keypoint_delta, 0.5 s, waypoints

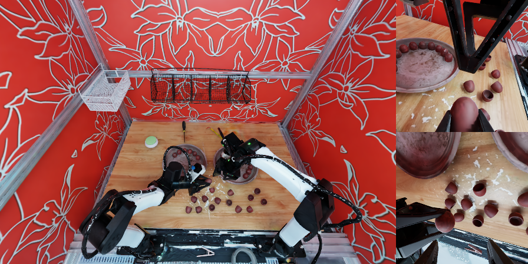R 105 693 341, -42 90 -5, 90 41 -14, 51. L 46 733 331, 94 30 16, 23 -18 -96, 29. Camera 861, 0 75 66, 100 -1 0

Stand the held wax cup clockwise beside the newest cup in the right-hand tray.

R489504503480482479483499500 L501517507506466487517461479
